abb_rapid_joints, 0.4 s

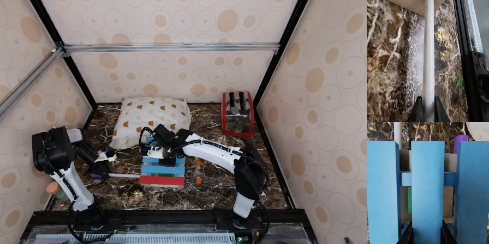R joints 56 99 81 -50 -1 -34, 226 29 150, 19 33 -92, 98 -4 19, 32. L joints 22 115 66 -83 24 115, 197 311 54, -41 -61 -68, -87 6 48, 15. Camera -151 -56 866, 64 -1 -76, -1 -100 0
T_ROB_R: MoveAbsJ [55.5,98.9,81.1,-50.2,-1.3,-34.0], vmax, fine, tool0;
T_ROB_R: g_MoveTo 32.1;
T_ROB_L: MoveAbsJ [22.4,115.4,65.9,-82.6,23.9,114.7], vmax, fine, tool0;
T_ROB_L: g_MoveTo 14.7;

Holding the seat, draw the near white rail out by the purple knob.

T_ROB_R: MoveAbsJ [55.6,98.5,80.3,-49.7,-0.5,-34.3], vmax, fine, tool0;
T_ROB_R: g_MoveTo 27.7;
T_ROB_L: MoveAbsJ [25.7,117.1,68.1,-85.2,21.5,116.3], vmax, fine, tool0;
T_ROB_L: g_MoveTo 9.5;
